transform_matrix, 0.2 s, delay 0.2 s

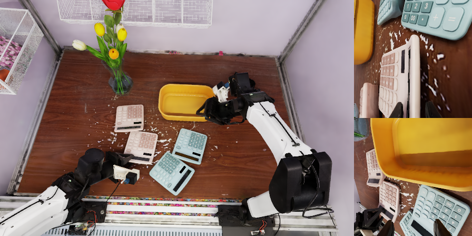R 338 -140 139, 18 62 -76, -9 -76 -64, 46. L 186 133 38, 50 -62 -60, -72 8 -69, 27. Camera -19 -35 840, 44 -1 -90, 2 -100 2
right matrix: 0.979 -0.086 0.184 0.338 -0.184 -0.761 0.623 -0.140 0.086 -0.643 -0.761 0.139; gripper: 0.046
left matrix: -0.479 -0.720 0.503 0.186 -0.779 0.084 -0.622 0.133 0.405 -0.689 -0.601 0.038; gripper: 0.027

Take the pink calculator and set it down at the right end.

right matrix: 0.979 -0.087 0.184 0.338 -0.185 -0.762 0.621 -0.141 0.086 -0.642 -0.762 0.139
left matrix: -0.488 -0.718 0.497 0.186 -0.772 0.089 -0.629 0.132 0.407 -0.690 -0.598 0.038; gripper: 0.000
